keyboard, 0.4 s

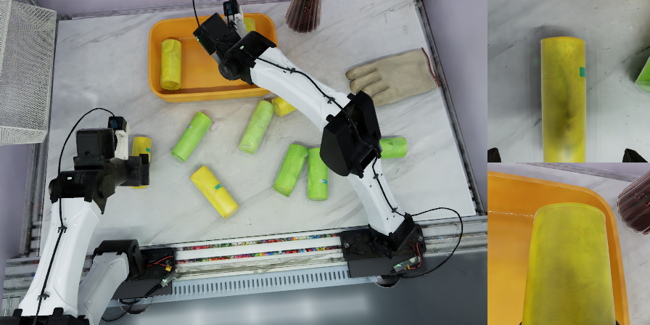R -2 763 532, 14 71 69, 97 -25 6, 43. L -278 811 249, 1 90 43, 100 -1 -2, 78. Camera 909, -1 95 30, 100 1 0

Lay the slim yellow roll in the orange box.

R> a13 f27 w18 x43 L> f20 w17 q1
